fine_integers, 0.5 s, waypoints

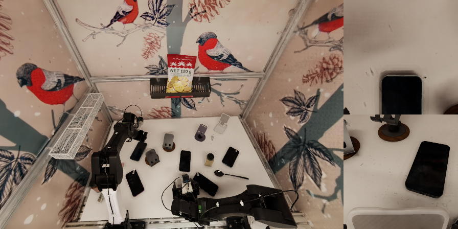R 191 5 89, 87 17 -46, 18 -98 -2, 92. L 489 278 120, 40 -15 -90, -34 -94 0, 92. Camera -59 63 893, 69 -1 -72, -3 -100 -1
19106,478,8877,-25817,-2183,-15620,9179,48854,27766,12022,29488,-5177,6635,9200

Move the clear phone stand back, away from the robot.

15843,-620,13495,-25876,-2147,-15667,9258,48852,27745,12015,29477,-5180,6637,9292
